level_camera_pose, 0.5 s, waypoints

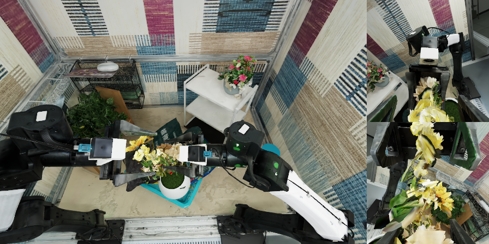R -41 395 208, -100 6 6, 3 -44 90, 60. L -75 326 174, 98 19 8, -1 42 -91, 81. Camera 893, -1 78 62, 100 1 0
R490599302400506506503456590060 L481582294598519508499542409081

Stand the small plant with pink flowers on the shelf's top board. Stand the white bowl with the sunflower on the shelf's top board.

R490597302400504506503455589020 L482582294598520508499541409092
